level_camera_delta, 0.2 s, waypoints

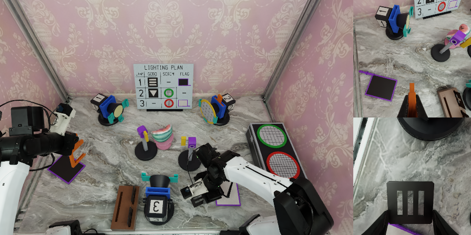R 108 822 286, -24 96 -11, -40 0 92, 59. L -337 596 391, 17 76 63, 97 0 -26, 8. Camera 879, 1 77 63, 100 -1 0

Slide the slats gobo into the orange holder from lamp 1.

R489460510518491497458 L520480500515509489492
